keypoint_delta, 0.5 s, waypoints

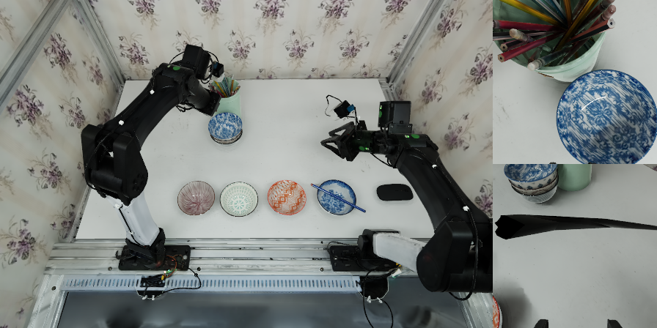R 230 630 471, -62 58 52, 65 1 76, 37. L -119 630 598, 18 87 46, 88 7 -48, 17. Camera 818, -1 85 52, 100 1 0

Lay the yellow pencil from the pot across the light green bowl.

R500500500497500497503500503 L499489543515486513523491509
